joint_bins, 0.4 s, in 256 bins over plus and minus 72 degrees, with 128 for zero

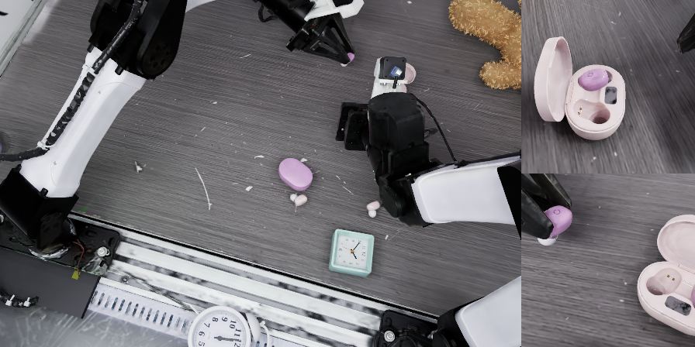R joints 36 95 26 37 18 12, 344 -121 56, 83 22 -51, 24 -97 -2, 77. L joints -24 151 126 -45 64 66, 440 -57 55, -24 -88 -41, -97 24 6, 19. Camera -96 -56 703, 38 11 -92, 28 -96 0

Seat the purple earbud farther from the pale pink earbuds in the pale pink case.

140 142 147 98 157 159 211 128 128 128 129 128 128 42
